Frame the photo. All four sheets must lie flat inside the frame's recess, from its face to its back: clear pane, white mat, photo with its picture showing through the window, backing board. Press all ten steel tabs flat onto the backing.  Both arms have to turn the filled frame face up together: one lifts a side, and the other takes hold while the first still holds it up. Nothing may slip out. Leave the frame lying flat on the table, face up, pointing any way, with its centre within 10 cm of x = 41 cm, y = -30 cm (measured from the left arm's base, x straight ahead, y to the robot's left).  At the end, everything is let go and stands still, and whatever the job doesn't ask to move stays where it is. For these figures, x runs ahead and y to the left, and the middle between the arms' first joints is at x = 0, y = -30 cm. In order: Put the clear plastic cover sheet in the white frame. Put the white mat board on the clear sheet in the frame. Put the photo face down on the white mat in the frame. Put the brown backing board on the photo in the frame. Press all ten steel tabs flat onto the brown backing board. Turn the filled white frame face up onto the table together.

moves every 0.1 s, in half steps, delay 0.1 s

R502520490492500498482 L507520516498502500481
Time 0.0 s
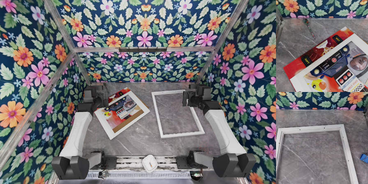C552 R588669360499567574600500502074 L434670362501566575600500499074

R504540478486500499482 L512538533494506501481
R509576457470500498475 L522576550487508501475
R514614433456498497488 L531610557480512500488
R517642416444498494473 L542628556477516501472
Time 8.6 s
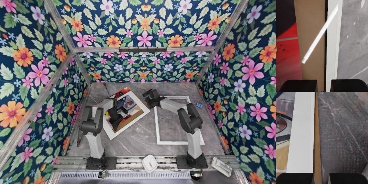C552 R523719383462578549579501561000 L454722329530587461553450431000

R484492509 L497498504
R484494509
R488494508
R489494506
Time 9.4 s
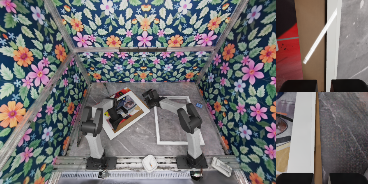C552 R522719384461577550579500562000 L454721329530587462553451430000

R497494504
hold
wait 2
L508500502519496506500
L517498506540492512500
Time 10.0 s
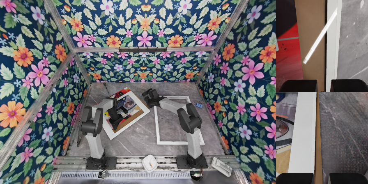C552 R521718385460577550579500562000 L454722330530588464553453429000

L520498492544490523500
L522504474534490534500
L510522471518488530500
L496530469505488526500
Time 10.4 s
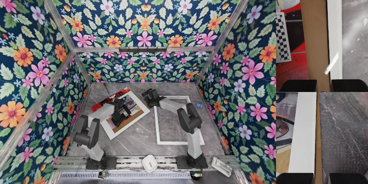C552 R521718385460577550579500562000 L459720335523597493554481418000

L482532468496488520500
L480530467491492514500
L476524479493496513500
L473520492495498513500
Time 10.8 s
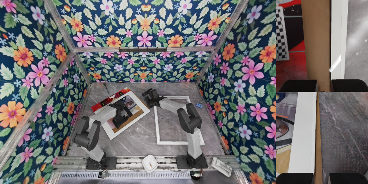C552 R521718385460577550579500562000 L458722334515599497559488420000

L469518500494498511500
L468518506492498509500
L467518513491500504500
L469516520493500505500
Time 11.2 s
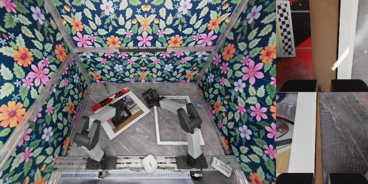C552 R521718385460577550579500562000 L455723336512599498559491420000

L471512521493502503500
L472512519491502502500
L475514513489502502500
L478516508489500502500
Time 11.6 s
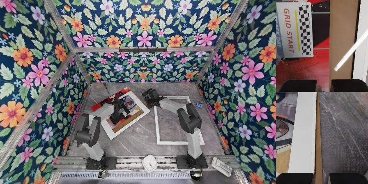C552 R521718385460577550579500562000 L451723341512599499559492420000

L486516497489500502500
L490514490489500502500
L501508486490500498500
L508504483489498494500
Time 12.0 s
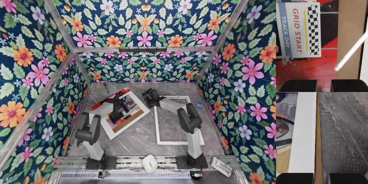C552 R521718385460577550579500562000 L450723343512599499559492420000

L507492485491496496500
L506482489493496496500
L504476489495498497500
L505474487495498495500
